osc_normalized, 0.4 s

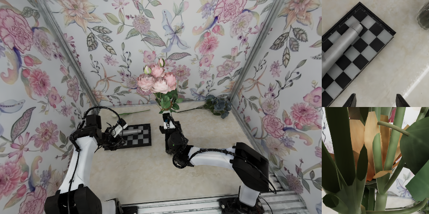R 372 9 297, 99 -7 13, -9 -98 20, 3. L 308 281 191, 39 -40 -83, -71 -70 1, 47. Camera -78 71 832, 69 -2 -72, -7 -100 -3

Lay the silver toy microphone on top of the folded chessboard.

[0.000, -0.002, 0.000, -0.006, -0.001, -0.005, 1.00, 0.000, 0.000, 0.000, 0.000, 0.000, 0.000, 0.01]
